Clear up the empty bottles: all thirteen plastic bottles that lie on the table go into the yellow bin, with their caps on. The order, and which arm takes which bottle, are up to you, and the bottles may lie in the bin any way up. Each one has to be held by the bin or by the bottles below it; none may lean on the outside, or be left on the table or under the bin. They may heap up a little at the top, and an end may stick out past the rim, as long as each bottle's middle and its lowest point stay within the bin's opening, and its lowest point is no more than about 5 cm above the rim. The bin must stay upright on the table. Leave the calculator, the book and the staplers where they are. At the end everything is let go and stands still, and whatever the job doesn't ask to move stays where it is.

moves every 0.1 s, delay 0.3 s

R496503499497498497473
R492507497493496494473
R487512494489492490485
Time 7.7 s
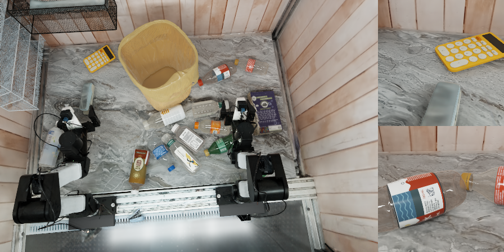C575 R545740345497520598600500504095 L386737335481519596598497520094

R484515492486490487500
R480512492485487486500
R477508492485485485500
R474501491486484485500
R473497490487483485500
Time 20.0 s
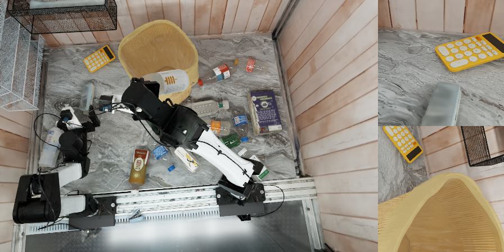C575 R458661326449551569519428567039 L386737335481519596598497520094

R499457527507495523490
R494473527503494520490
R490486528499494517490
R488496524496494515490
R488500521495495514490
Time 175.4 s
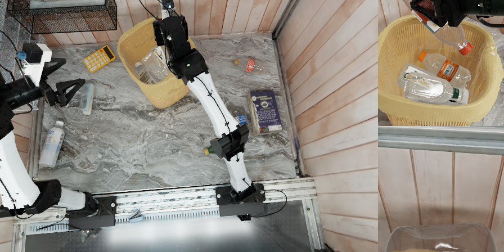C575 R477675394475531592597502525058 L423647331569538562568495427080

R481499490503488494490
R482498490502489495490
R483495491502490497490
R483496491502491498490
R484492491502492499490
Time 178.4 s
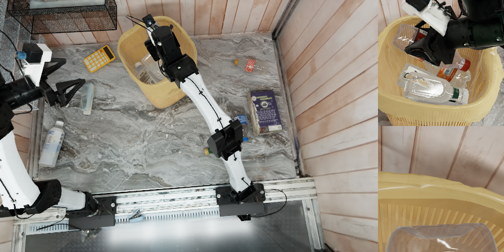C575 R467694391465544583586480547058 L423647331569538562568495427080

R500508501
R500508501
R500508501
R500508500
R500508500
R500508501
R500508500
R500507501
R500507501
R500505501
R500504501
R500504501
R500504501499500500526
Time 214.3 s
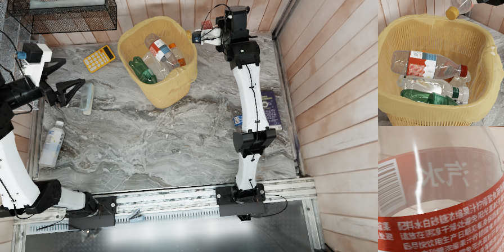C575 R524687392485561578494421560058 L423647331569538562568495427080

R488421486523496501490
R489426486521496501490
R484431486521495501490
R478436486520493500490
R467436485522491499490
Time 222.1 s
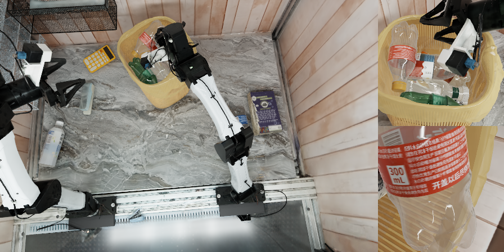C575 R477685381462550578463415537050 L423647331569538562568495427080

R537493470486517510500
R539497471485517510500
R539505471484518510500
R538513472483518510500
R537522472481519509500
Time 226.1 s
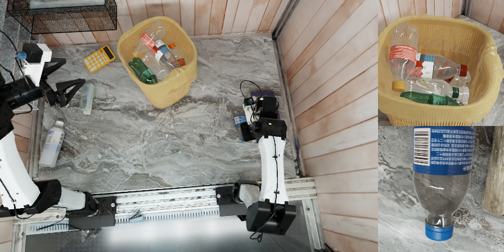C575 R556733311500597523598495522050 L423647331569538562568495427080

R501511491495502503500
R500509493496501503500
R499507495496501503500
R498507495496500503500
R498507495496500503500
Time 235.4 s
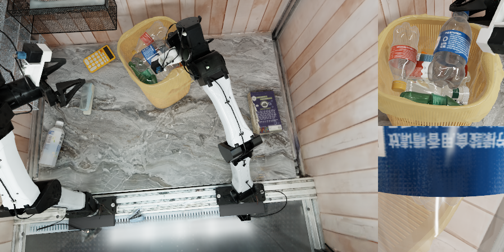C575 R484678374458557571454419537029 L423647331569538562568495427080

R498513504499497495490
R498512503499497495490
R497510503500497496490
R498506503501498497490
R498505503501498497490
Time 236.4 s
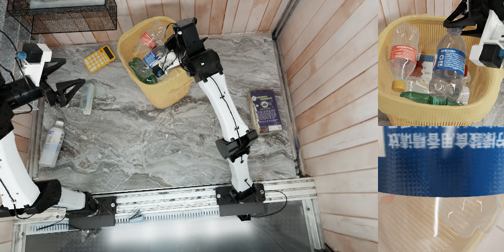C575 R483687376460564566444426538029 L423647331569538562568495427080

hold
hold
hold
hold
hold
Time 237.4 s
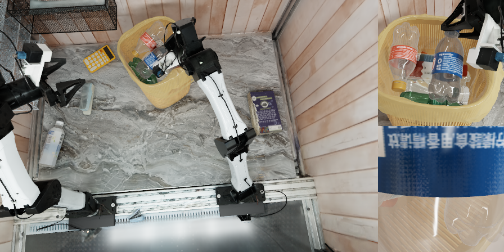C575 R482689377460565565442427536029 L423647331569538562568495427080

R500500499500500500520 L486518494497496504511
R502496494497502505540 L478528489495494506507
R505492489493504509533 L472529486496492508500
R508488482489507515522 L471527484497492509500
R510482475486509519505 L471528484497492509500
R515474472486511522500 L471531485496492509500
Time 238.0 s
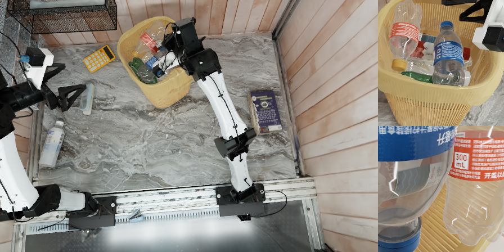C575 R482689376460565565442427537066 L419655329566544561571490430091

R518467470486512524500 L471534485495492509500
R520466469486512524500 L472534485496492509500
R519468471485513524500 L472533485496492509500
R519473472484512524500 L471532485497492509500
R518476472483512524500 L471531486497492509500
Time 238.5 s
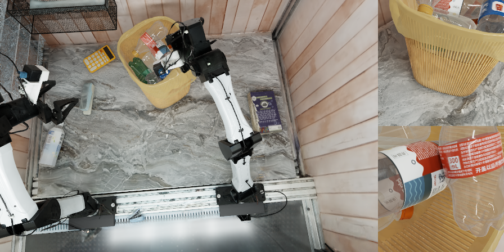C575 R485684370453565559462424553079 L408668324555555563579491440091

R518476472482512524500 L470532486497492510500
R517475472483512524500 L471532486497493510500
R517474472483512524500 L471532486497493510500
R517474471482512524500 L471532486497493510500
R517475471482511523500 L471532486497493511500
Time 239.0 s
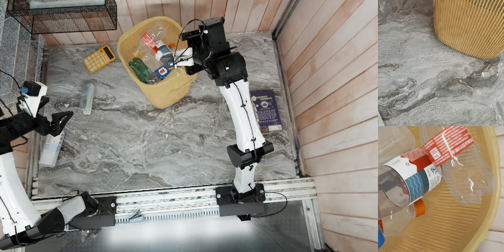C575 R492676363445562556491429570079 L397682317543564564586492450091

R516477472482511523500 L470531486497493511500
R516476471482511523500 L470531486497493511500
R516475471482510524500 L470532486497493511500
R516476470481510524500 L470532485496493511500
R515478471481509524500 L470532485496493512500
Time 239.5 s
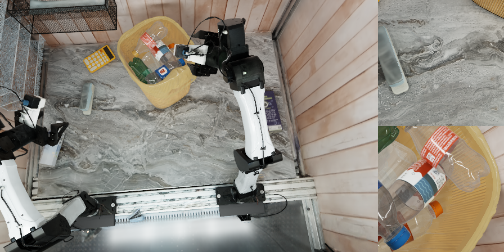C575 R499668357438557554519445581079 L387696311530572562591496460091

R513480471480509523500 L469531485497493512500
R512480471480508523500 L469532485497494512500
R514480472481508522500 L469531485496494512500
R516478472482509522500 L469531486496494512500
R516479474485508519500 L469531485496494512500
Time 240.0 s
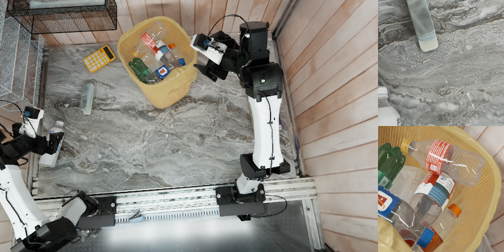C575 R506661351431551552542470585079 L376710305517578560595503470091

R514480476488507517500 L468531484496494512500
R511485479490505513500 L468530484496494513500
R509489483492504510500 L470528485496495512500
R505492486494502507500 L478519489498497510500
R502493488497501505500 L481516490498497508500
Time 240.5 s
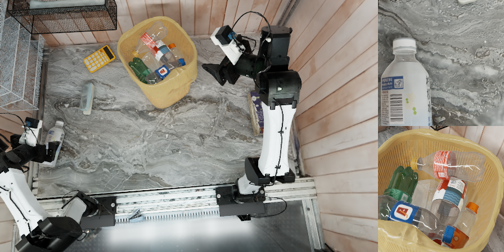C575 R514654345427544553557496582079 L364725298501584554597512479091

R500493488499500504500 L484515490498497507500
R500493489500500503500 L486517489497497506500
R500493490 L490514490497498504500
R501492491 L492511492498498504500
R501493493 L493510492498498503500
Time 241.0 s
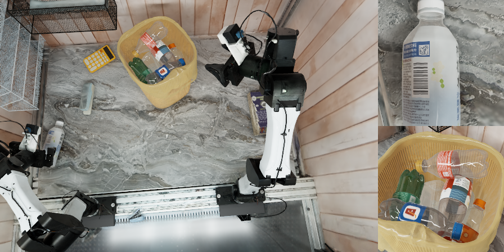C575 R515654344426544552559502581079 L358733295493586551597518483091

R500496496 L494511492498498502500
L495509492498499502500
R500501502 L496507493
R500501502 L497508493498499501500
L498509492497499500500
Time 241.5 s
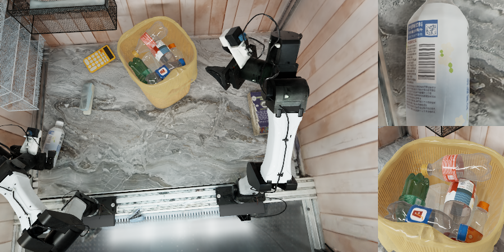C575 R515651341426542552559503581079 L356737293490586549597520485091

R500501502 L499509492497499500500
L499507493
L499506495
L499505495
L500505496
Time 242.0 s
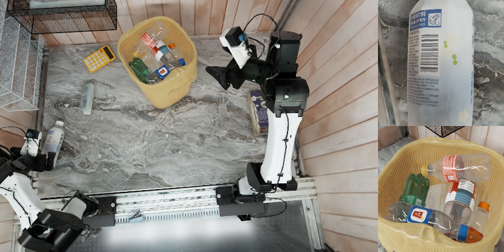C575 R515651341425541552559503581079 L355739291489587548597520486091

L500505496
L500504496
L500503497
L500502498
hold
hold
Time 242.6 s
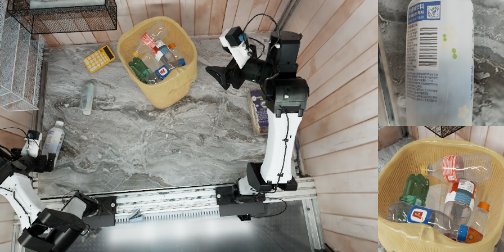C575 R515651341425541552559503581079 L354739290489587547597520486091

hold
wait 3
L498503511506501500500
L496506523513502501500
L492505534519503502500
L489500542524504504500
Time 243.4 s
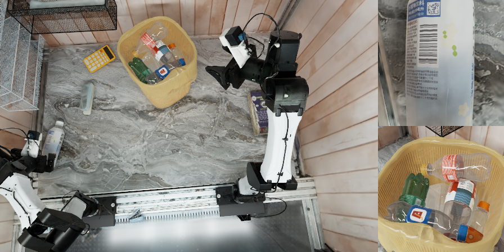C575 R515652342425542552559503581079 L354740290488588547597520486091

L487502542523504503500
L487508539521505502500
L488517532515503500500
L490519526511502500500
L492510521508501501500
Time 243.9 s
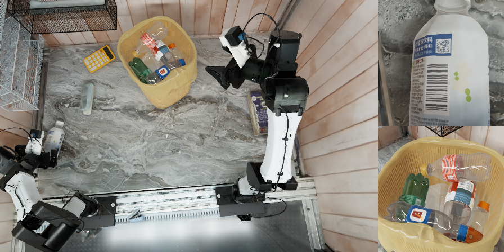C575 R515652342425542552559503581079 L352747298490579560597523487091

L495506518507501501500
L497505516506501501500
L502509513504501499500
L504508511503501498500
L503505510503501498500
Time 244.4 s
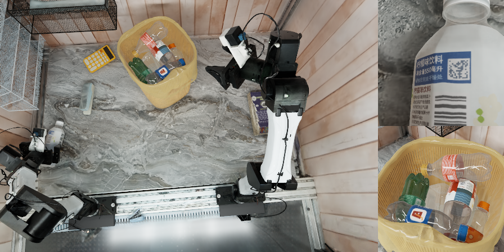C575 R515652342425542552559503581079 L349757303491576564597522487091

L502503509503501499500
L503504508502501499500
L504504508
L505505507501501498500
L504505506501501497500
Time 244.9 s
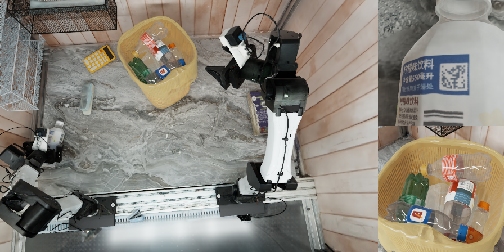C575 R515652342425542552559503581079 L350761305493576564597520487091

L505506504501501497500
L505505504500501497460
L506505503500501497460
L506505502500501497465
L506505501499500497477
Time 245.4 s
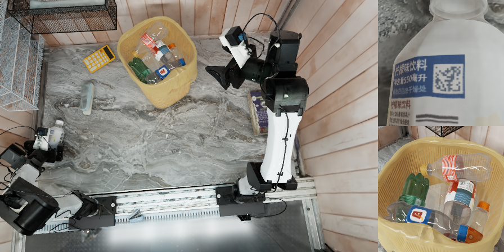C575 R515652342425541552559503581079 L350762306493576565597520486082

L506505501499500497477
L506505501499500497477
L506505500499500496490
L506504499499500496490
L506504498499500496490
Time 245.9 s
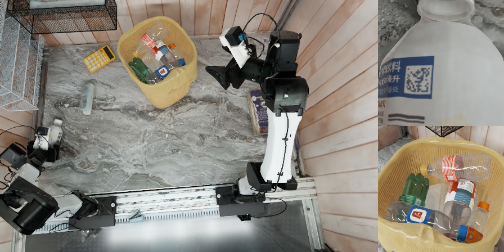C575 R515652342425541552559503581079 L350762307493575566597521486061

L506504498499500496490
L506505498499500496490
L506505498499500496490
L506505498498500496490
L506504498498500496490
L511496490497500494490
L516487483495501493490
L521478476493500490490
L523469473493499491490
L519453484497500496490
L518441496502501501490
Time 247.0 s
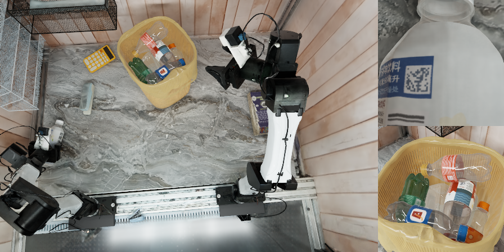C575 R515652342426541552559503581079 L353762305497577564598516485061

L521436509505504504490
L525437516506505505490
L528441520506506505490
L527443522506506505490
L527443523507506505490
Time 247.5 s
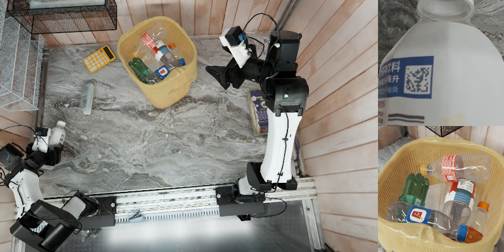C575 R515652342426542552559503581079 L362746301502578562598512482061

L527442525507506505490
L528442525508506505490
L529441526509506505490
L529442525510505505490
L529444526510505505490
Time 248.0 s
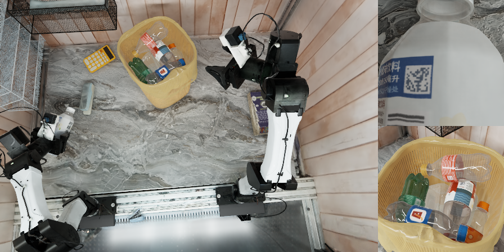C575 R515652342426542552559503581079 L376729311508575565594516469061

L529445527510505504490
L529446527510505504490
L530445527510505504490
L531443526511505505490
L531443527512504505490
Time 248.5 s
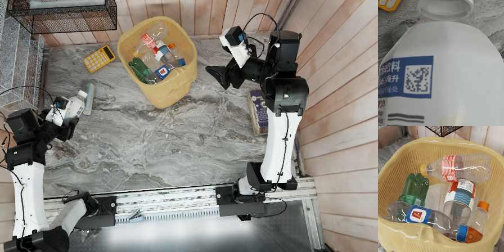C575 R515652342426542552559503581079 L391712322515571569588522458061

L531443526513504504490
L531443526513503504490
L531443526513503504490
L532442526514503503490
L532443525514503503490
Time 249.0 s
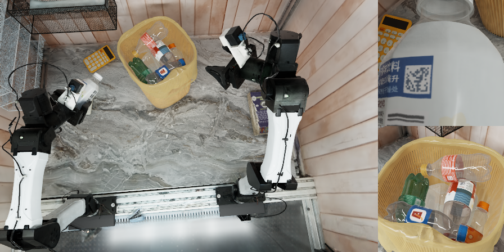C575 R515652342426542552559503581079 L407697333522566572581529449061

L530446523514502502490
L528448521514502502490
L525452520513501502490
L523453519513501501490
L524454519514501501490
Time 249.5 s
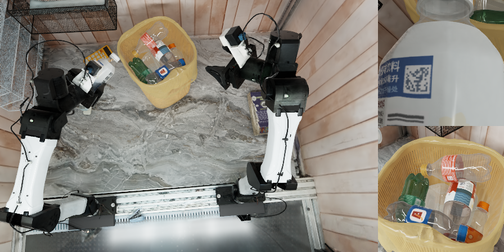C575 R515652342426542552559503581079 L424682344527559576574538444061

L524456519514501501490
L526458519514501501490
L527459520514501501490
L528463521514501501490
L529466521514501501490
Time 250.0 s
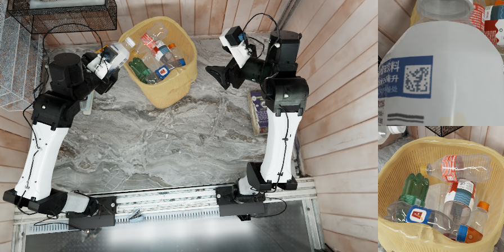C575 R515652342426542552559503581079 L437673353531553579570544444061

L529471522513501501490
L530473522513501500490
L530476523513502500490
L530479522513502499490
L529482522512502499490
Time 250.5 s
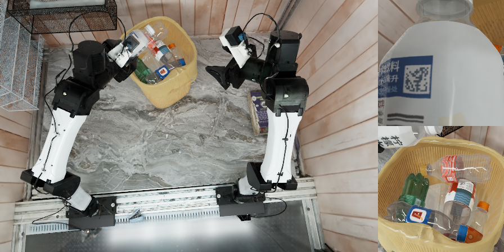C575 R515652342426542552559503581079 L452670361534548581566549443061

L529484521512502498490
L526490519509502497490
L523495517507502496490
L516501514503502496490
L511504512502502496490
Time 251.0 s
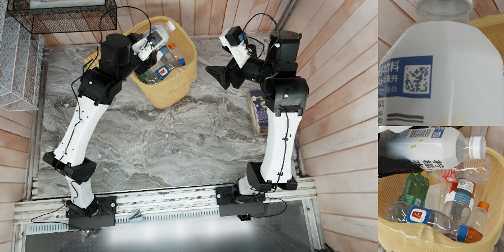C575 R515652342426542552559503581079 L467676370538547580562551440061

L506495508503501495490
L503494506502501495490
L500496506501500495490
L500501507500500496490
L501502506501500497490
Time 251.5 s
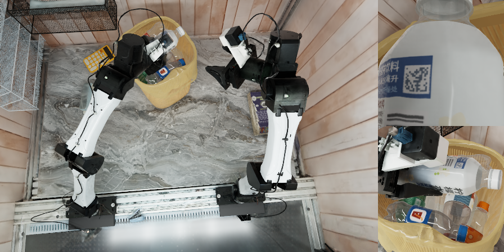C575 R515652342426542552559503581079 L473686373540553575559548435061

L499502507501500497490
L497499507502499497490
L496492508503499497490
L495489509504498497490
L495486509505498496490
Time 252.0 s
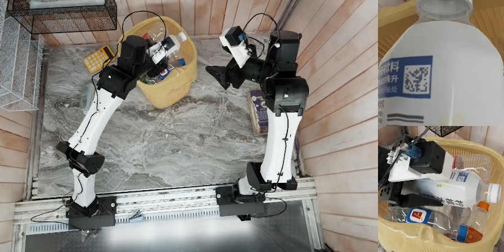C575 R515652342426542552559503581079 L474693373541557571558544431061

L494487508504498497490
L494489508504498497490
L494489508504498497490
L494489508504498497490
L495486508505499497490
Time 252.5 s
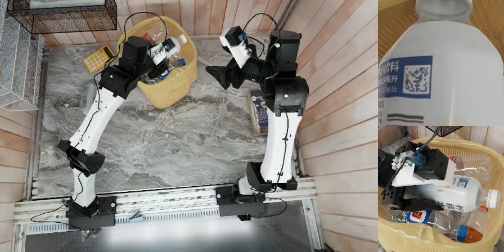C575 R515652342426542552559503581079 L474695373541559570558542430061

L495484508505499497490
L495484508505499497490
L496485507505499497490
L499485505505499497490
L501487503504500498490
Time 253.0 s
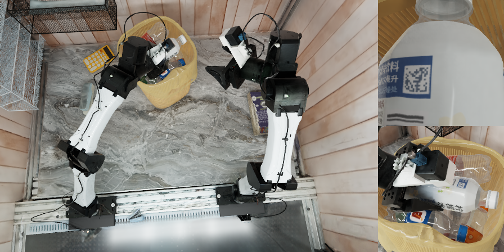C575 R515652342426542552559503581079 L473697373541560569558542430061

L501490500
L500492499
L500494499
L500495499
L500496499
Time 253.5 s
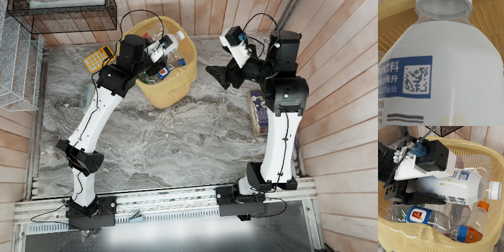C575 R515652342426542552559503581079 L472694375541556572560543432061

hold
hold
hold
hold
L500502499
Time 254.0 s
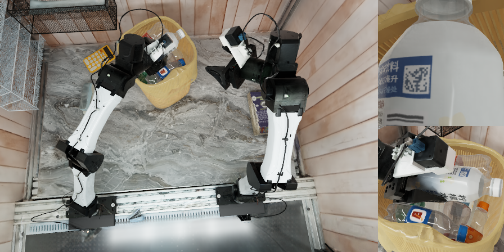C575 R515652342426542552559503581079 L472693375541555572560543433061

hold
L500502499
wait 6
L500501499500500500521
L500502499499500500521
L500501499500500500517
hold
hold
L499496500
L495485491498501496500
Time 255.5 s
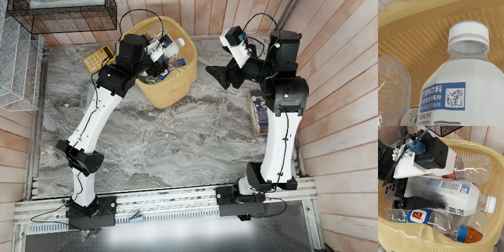C575 R515652342426542552559503581079 L472694375541556572560543432080

L490477482494502492500
L484469472490504489500
L477460465489504486500
L470452462490504485500
L467451460491504485500
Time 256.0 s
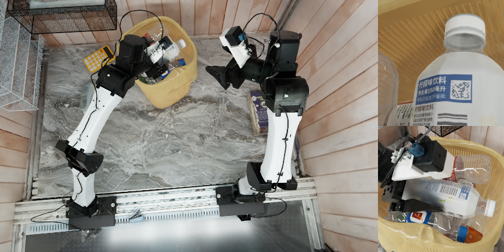C575 R515652342426542552559503581079 L472694373544558568559538429080

L466456461492503487500
L466462464493502488500
L469469466493502490500
L472475467493503490500
L474482468492503491500
